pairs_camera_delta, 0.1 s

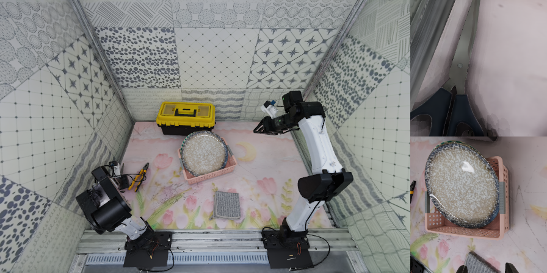R 242 -25 766, -58 26 78, 82 12 57, 30. L -447 247 915, -15 12 98, 95 -26 18, 10. Camera 882, 1 -63 -77

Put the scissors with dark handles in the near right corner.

R: rotation rx=-0.1 ry=-0.1 rz=+0.0 grip=-1 | L: position x=+13 y=-34 z=-33 rotation rx=+0.2 ry=-0.5 rz=+0.0 grip=-10
